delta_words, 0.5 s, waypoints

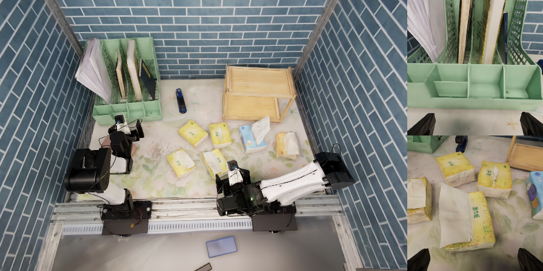R 114 851 315, -27 51 82, 95 -1 32, 92. L -335 848 553, -14 21 97, 99 -2 14, 93. Camera 966, 1 86 50, 100 -2 0

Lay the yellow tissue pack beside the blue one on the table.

done
